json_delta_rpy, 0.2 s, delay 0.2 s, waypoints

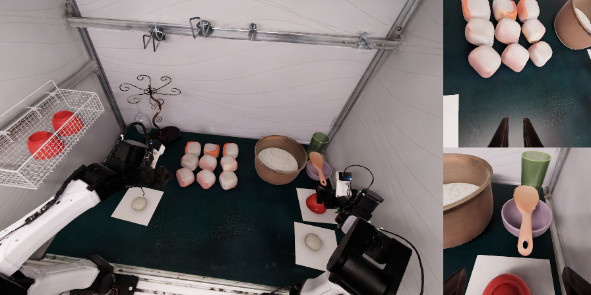R 393 -469 122, 91 6 -41, 8 -100 4, 94. L 302 152 221, 57 -41 -71, -21 -91 36, 17. Camera -91 -58 804, 69 4 -72, 10 -99 4

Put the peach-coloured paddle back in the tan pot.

{"right": {"position": {"x": 44.7, "y": -6.2, "z": -0.4}, "rotation": {"roll": 0.2, "pitch": 21.8, "yaw": -3.3}, "grip": 0.87}, "left": {"position": {"x": 0.4, "y": -0.2, "z": 1.0}, "rotation": {"roll": -0.3, "pitch": 0.0, "yaw": -0.4}, "grip": 0.17}}
